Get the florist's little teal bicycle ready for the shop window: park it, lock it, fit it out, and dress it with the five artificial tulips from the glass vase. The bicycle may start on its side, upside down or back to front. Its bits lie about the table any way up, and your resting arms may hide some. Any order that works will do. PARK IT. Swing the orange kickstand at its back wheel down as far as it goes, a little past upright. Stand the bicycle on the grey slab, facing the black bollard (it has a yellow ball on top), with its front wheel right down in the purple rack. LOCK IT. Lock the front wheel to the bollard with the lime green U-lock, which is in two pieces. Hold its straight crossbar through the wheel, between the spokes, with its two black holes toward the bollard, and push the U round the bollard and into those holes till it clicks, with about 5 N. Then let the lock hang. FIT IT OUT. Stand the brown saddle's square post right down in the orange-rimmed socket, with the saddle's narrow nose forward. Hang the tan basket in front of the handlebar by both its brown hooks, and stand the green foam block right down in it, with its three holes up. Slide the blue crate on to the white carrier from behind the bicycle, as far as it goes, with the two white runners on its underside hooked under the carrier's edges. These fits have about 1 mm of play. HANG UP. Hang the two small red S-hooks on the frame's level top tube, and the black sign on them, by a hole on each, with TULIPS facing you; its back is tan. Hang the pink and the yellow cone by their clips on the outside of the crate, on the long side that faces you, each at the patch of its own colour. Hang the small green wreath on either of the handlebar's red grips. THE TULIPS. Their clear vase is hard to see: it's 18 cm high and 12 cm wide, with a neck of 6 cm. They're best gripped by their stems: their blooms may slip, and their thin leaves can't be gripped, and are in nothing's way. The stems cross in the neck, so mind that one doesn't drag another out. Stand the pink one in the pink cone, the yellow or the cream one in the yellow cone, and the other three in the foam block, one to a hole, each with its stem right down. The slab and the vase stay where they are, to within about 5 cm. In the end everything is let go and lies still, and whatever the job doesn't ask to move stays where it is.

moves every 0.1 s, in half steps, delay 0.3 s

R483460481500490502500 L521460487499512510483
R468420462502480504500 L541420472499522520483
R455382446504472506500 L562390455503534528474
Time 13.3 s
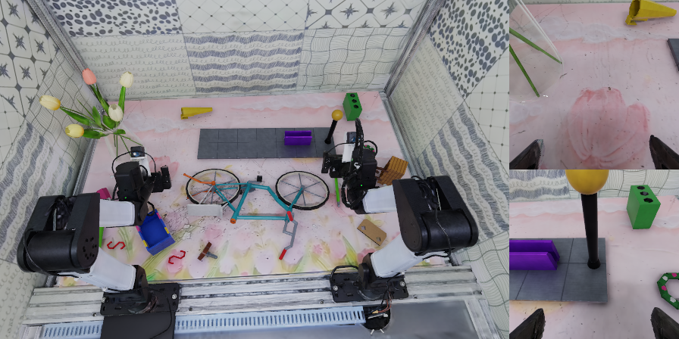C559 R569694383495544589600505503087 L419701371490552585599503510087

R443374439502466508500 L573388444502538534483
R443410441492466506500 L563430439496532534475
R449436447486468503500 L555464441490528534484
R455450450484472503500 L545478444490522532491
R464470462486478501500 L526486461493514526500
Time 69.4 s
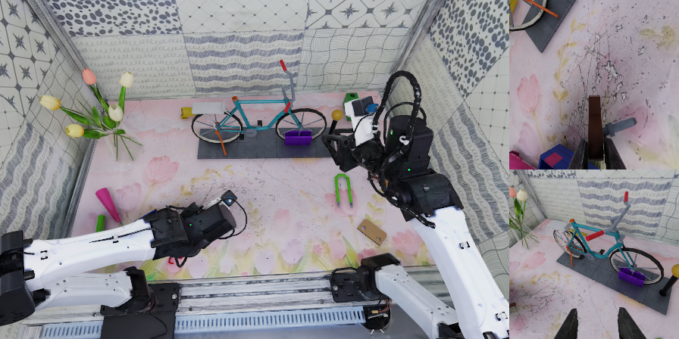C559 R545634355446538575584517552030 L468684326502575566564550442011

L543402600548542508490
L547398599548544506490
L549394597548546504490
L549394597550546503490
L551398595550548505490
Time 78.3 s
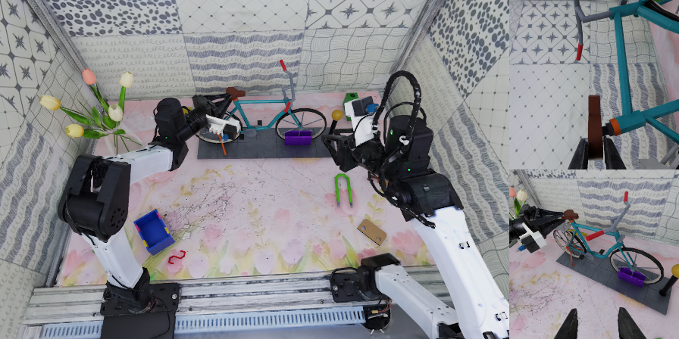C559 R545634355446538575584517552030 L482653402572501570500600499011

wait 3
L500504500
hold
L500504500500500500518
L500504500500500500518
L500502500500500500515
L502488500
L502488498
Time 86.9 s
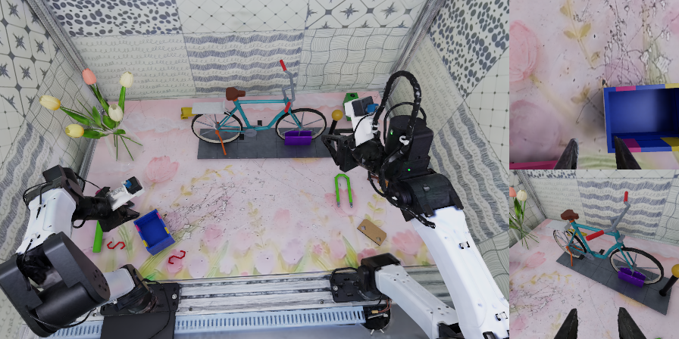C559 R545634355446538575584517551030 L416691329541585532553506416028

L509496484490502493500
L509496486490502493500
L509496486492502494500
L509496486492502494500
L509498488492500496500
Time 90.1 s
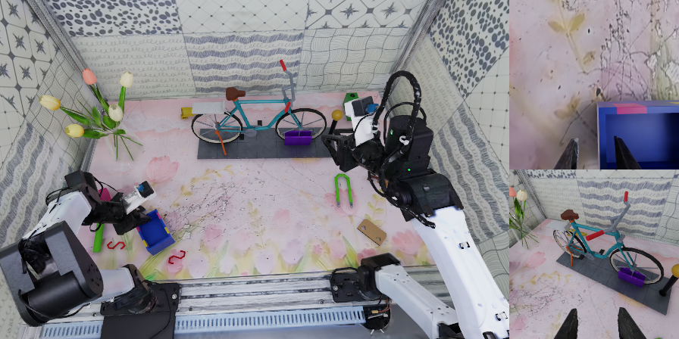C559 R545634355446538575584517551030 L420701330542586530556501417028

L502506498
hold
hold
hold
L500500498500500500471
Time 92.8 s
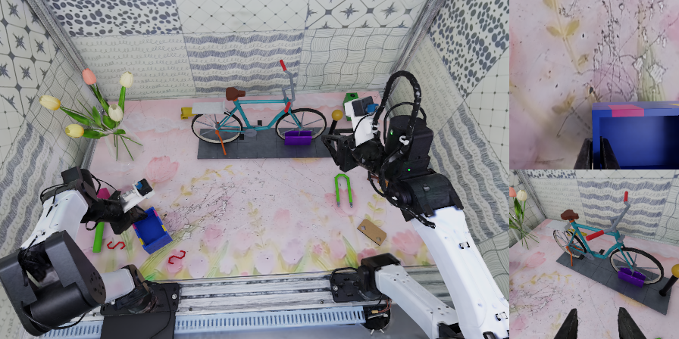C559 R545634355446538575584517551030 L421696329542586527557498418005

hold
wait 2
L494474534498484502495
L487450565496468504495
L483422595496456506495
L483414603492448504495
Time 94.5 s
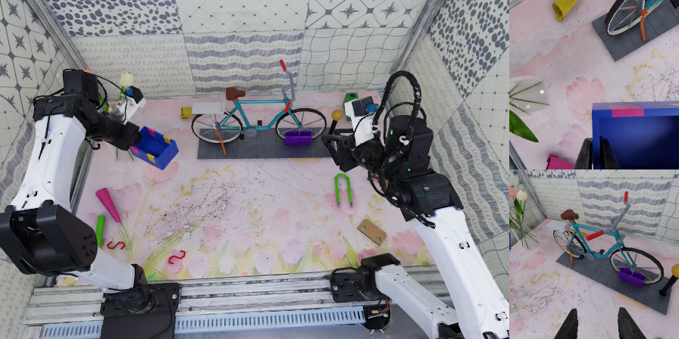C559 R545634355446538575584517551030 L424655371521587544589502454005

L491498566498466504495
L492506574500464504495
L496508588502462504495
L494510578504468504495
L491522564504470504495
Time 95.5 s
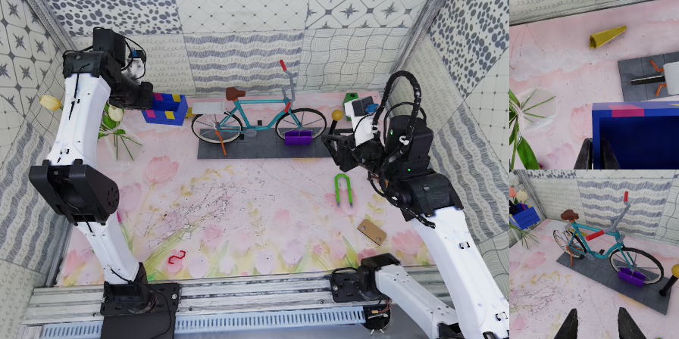C559 R545634355446538575584517551030 L427651394507588546599499488005

L489510552512486507495
L487510549512488507495
L487512549512488507495
L490516548512488507495
L490512544512490507495
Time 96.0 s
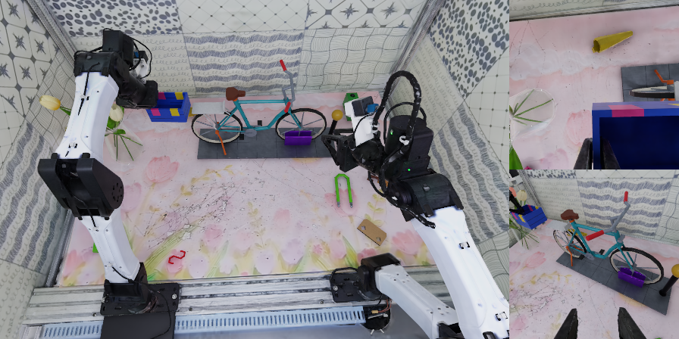C559 R545634355446538575584517551030 L428654398504589546600498495005

L490510540510492507495
L488512533508494506495
L488512531508494506495
L488508531508496506495
L488508531508496506495
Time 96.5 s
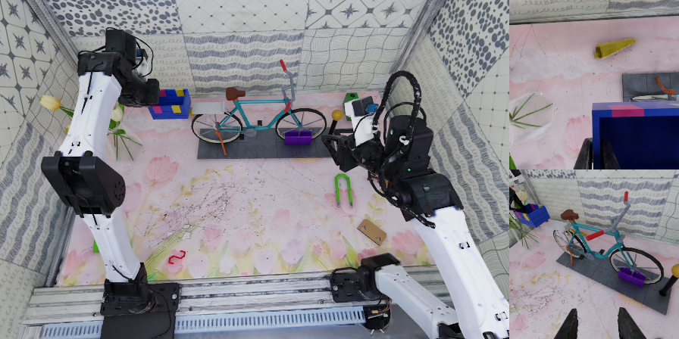C559 R545634355446538575584517551030 L428655401503588548600498499005

L489508527508496506495
L493504520506498504495
L495496510506498504495
L498498504
hold
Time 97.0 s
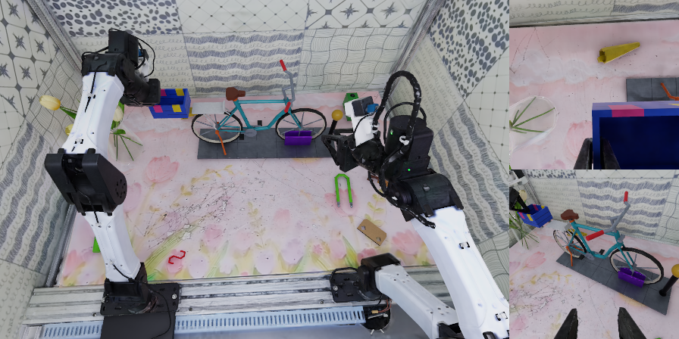C559 R545634355446538575584517551030 L427657404500587550600500500005

L502502496
L502504494
L502504494
L500504494
L500498496
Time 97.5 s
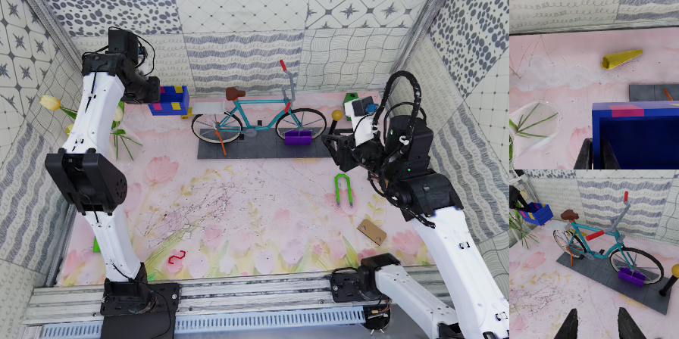C559 R545634355446538575584517551030 L426656405498585552600501501005

L500496496
L500494498
L500494498
L502494498
L504494496
L506496496
L506496496
L506496496
L506492498504498500495
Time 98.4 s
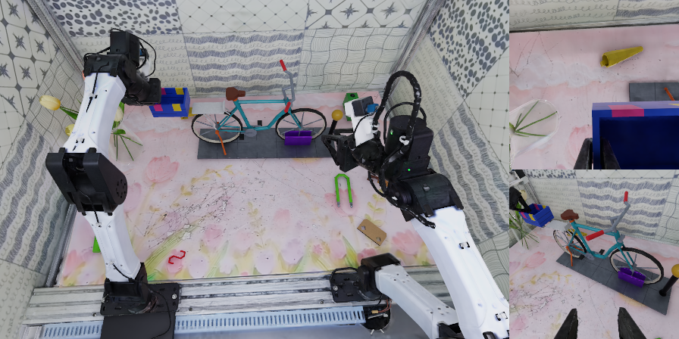C559 R545634355446538575584517551030 L427657405498586551600501501005

L504492498
L502488498
L498480500506498500495
L496474502508498500495
L496474500508498500495
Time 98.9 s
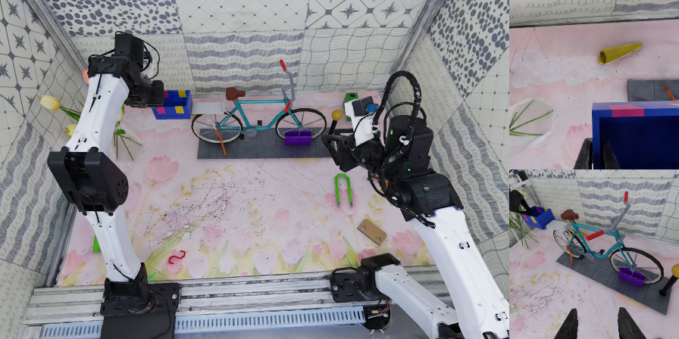C559 R545634355446538575584517551030 L428660404499587549600501501005

L498476500506500500495
L498482500
L498494502
hold
hold
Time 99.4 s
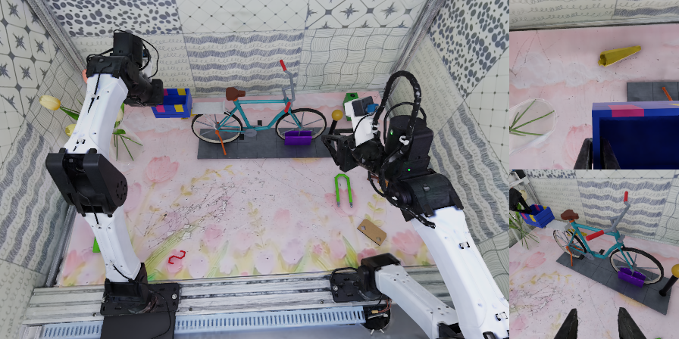C559 R545634355446538575584517551030 L428657404498586551600501501005

hold
L498502504
L500506502
L500512500
L500518498
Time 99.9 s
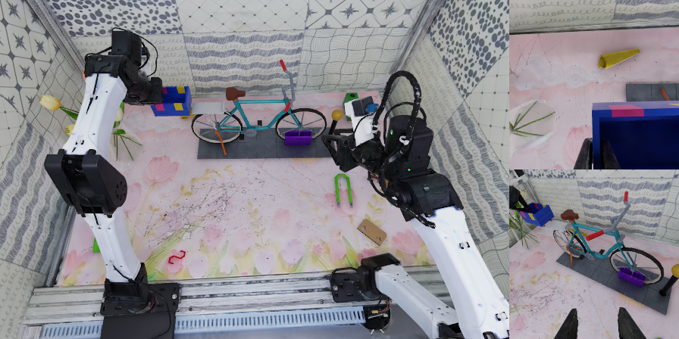C559 R545634355446538575584517551030 L428656405498585553600501501005

L500518498
L502518500
L502516500
L500516500
L500512500
L502508500
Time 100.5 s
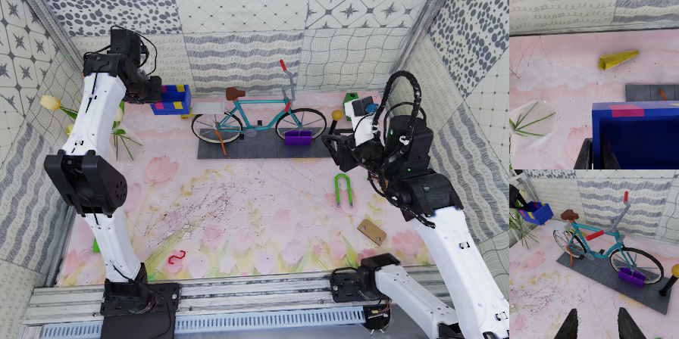C559 R545634355446538575584517551030 L428655405498585553600501501005

L502506500
L500506500
L500506500
L500504500
hold
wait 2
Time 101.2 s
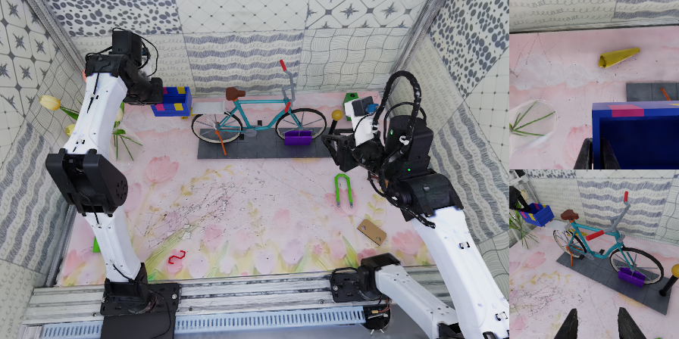C559 R545634355446538575584517551030 L428657405498586552600501501005

hold
L500500500
L502502500
L504502500
L506498502
L508494504
L512492505
L514494505
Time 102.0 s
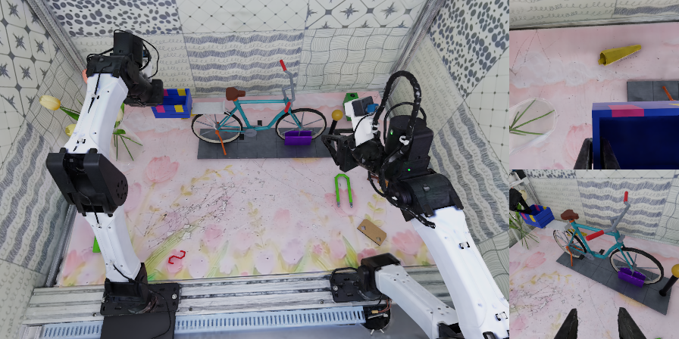C559 R545634355446538575584517551030 L428658404498586550600501501005

L516494505
L516494505
L518494505
L520494505
L524494505
L522494505
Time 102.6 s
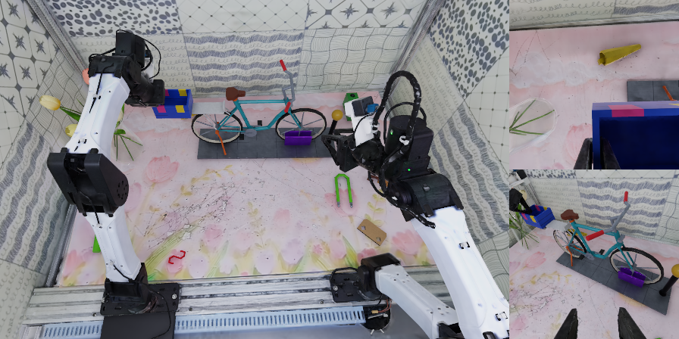C559 R545634355446538575584517551030 L429658404497586550600503501005

L522494505504500494495
L522494505504500494495
L522494505504500494495
L522492505504500494495
L522494505504500494495
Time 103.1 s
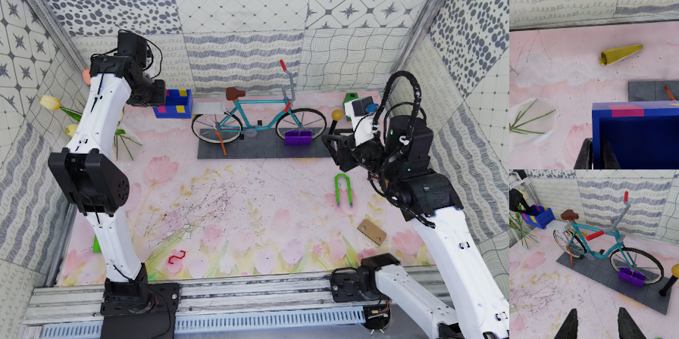C559 R545634355446538575584517551030 L429658404496586550600504502005

L520494505502502494495
L518494503
L512494503
L508494502
L506494502
L504494502
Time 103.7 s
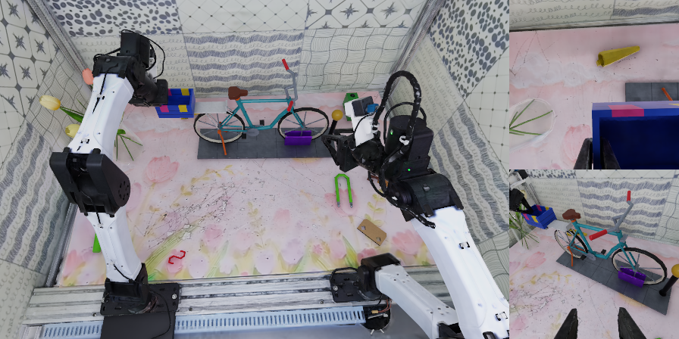C559 R545634355446538575584517551030 L431658404496586551600503502005

L502496500
L500496500
hold
L498496498
hold
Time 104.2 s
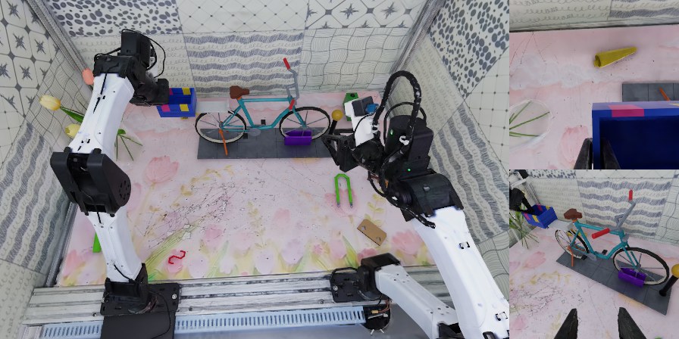C559 R545634355446538575584517551030 L432658405498586551600502502005

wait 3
L494500500
L490500499
L488500499
L486500499
L486500499
L486500499
L482500501
L480500501500496506495
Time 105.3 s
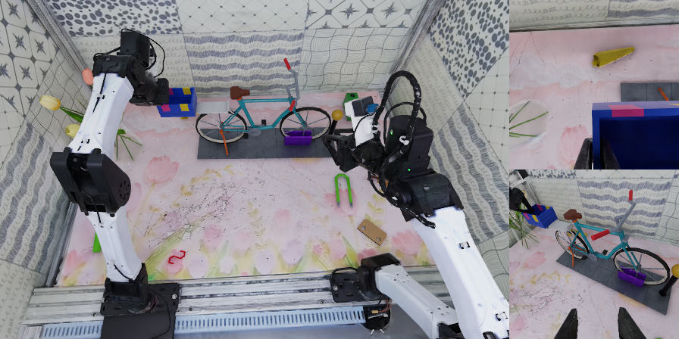C559 R545634355446538575584517551030 L433657405500586551600500501005

L482500501500498506495
L484500501
L486500499
L488502499
L490502499
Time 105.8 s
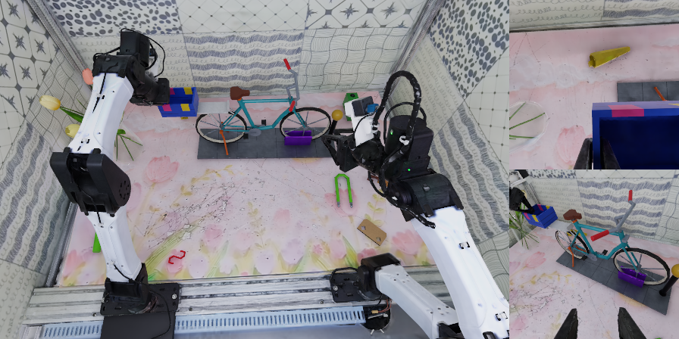C559 R545634355446538575584517551030 L433657405501586551600499499005

L494502500
hold
hold
hold
hold
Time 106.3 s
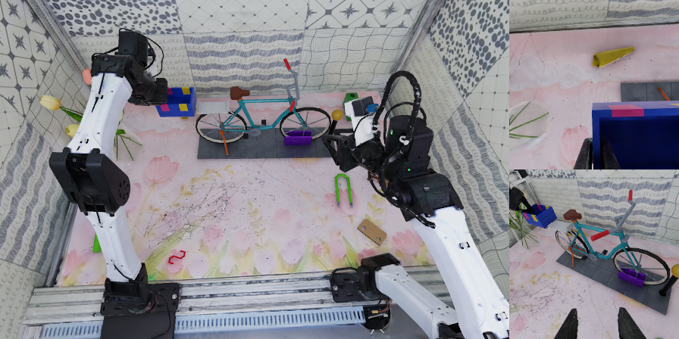C559 R545634355446538575584517551030 L432657405500586551600500500005

R487524511506496494500
R473550525513492487500
R464572534519490483500
R471550529517492485500
R466532534523494487505
R456520538529494489505
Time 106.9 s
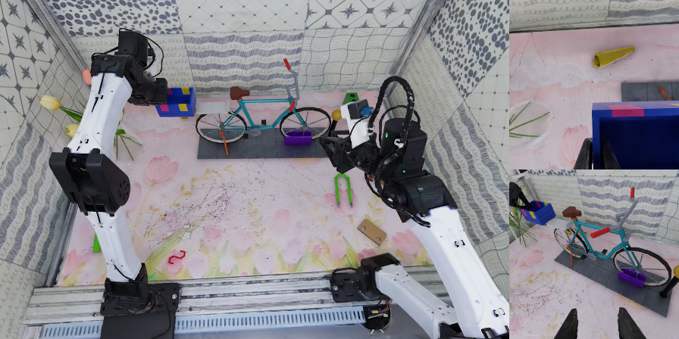C559 R543639356446539575583514554030 L432657405499586551600501500005

R442534541531490488500
R458530532523494489500
R458522534524496491500
R450510538528494495500
R434524541528490493500
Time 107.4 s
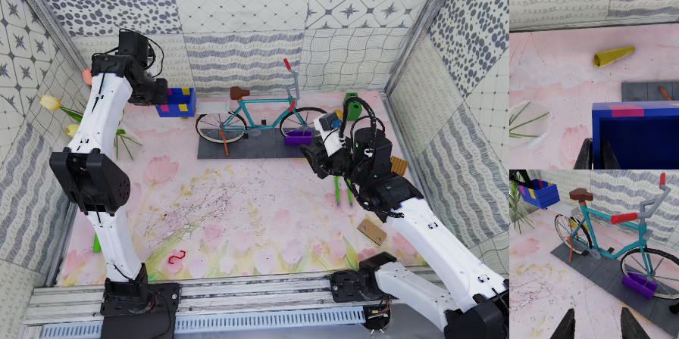C559 R534652361443538573579503561035 L432658405499586551600501500005

R450522532522494495500
R450514532524494497500
R444504537526494501500
R430514542528492501500
R446512531522494501500
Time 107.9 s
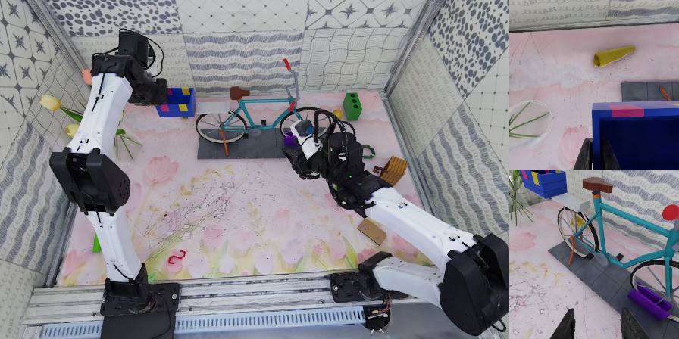C559 R524659366440535572575493565035 L432658405499586551600501500005

R450504538524494505500
R450496545528492509500
R437508555528490509500
R448498541524492507500
R452480548527490513500
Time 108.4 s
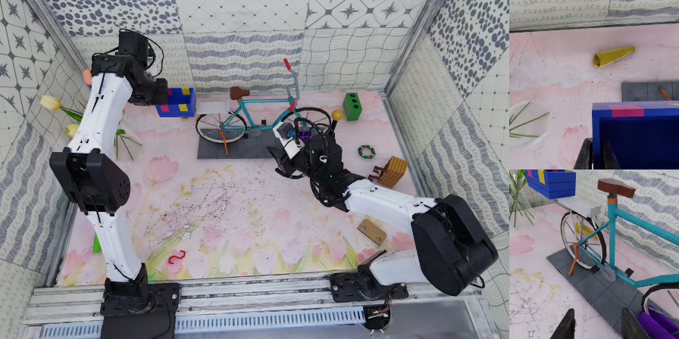C559 R514666373437529572572486568035 L432658405499586551600501500005

R455472558531488518500
R454486570529486520500
R467494552523488513500
R486490545519492513500
R492480542519492515500
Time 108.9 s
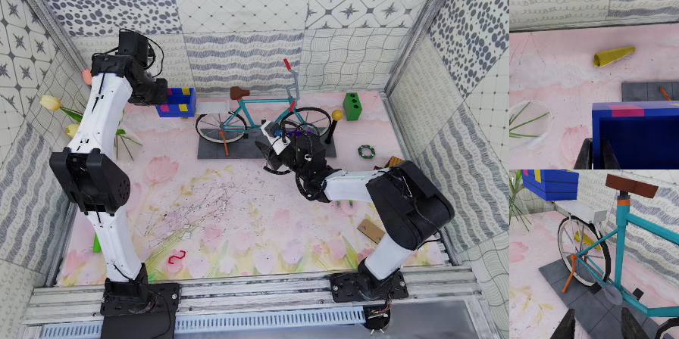C559 R505672383433520571569483570035 L432658405499586551600501500005

R496482544519494515500
R498496538513494511500
R497498528510494508500
R495496522510494508500
R495496520508496508500
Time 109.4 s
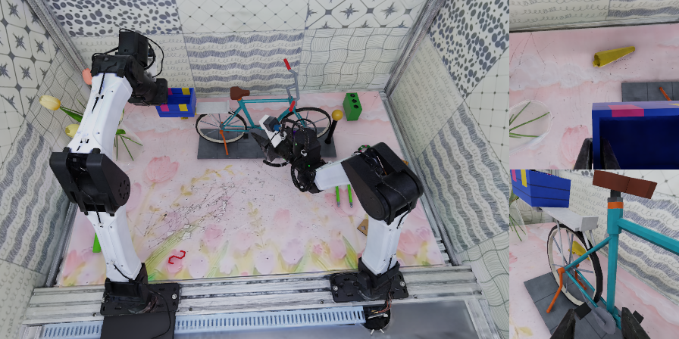C559 R503674392430510570568481571035 L432658405499586551600501500005

R497500520506496508500
R499504520504496508500
R501504520504496508500
R499504514504498506500
R497502510
